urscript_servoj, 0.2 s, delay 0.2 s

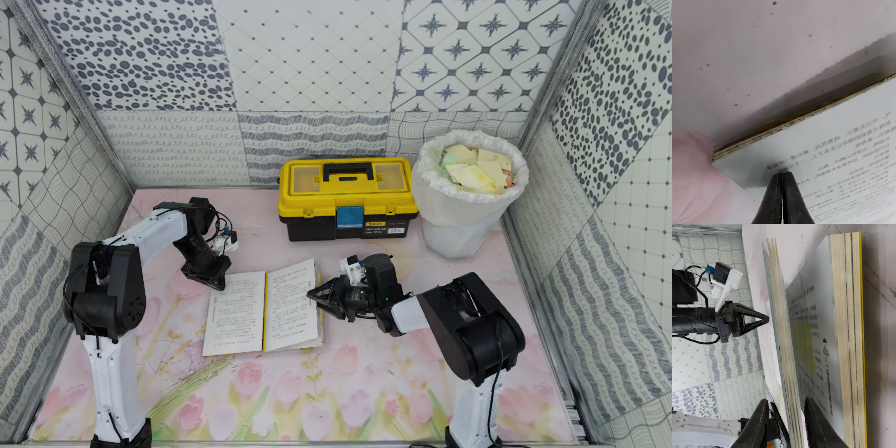R joints 24 108 43 34 -46 67, 333 -17 67, 24 90 -36, -11 -34 -93, 26. L joints -8 124 95 -65 11 14, 389 224 26, -12 -20 -97, -34 -91 22, 0. Camera -111 -64 884, 63 0 -78, 0 -100 0
servoj([0.4158, 1.8919, 0.7438, 0.5927, -0.8092, 1.1607]) # right
rq_move(179) # right
servoj([-0.1328, 2.1670, 1.6600, -1.1305, 0.1996, 0.2498]) # left
rq_move(255) # left

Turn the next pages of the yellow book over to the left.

servoj([0.4128, 1.8650, 0.7463, 0.5958, -0.7970, 1.1768]) # right
rq_move(180) # right
servoj([-0.1430, 2.1965, 1.6515, -1.1180, 0.2026, 0.2478]) # left
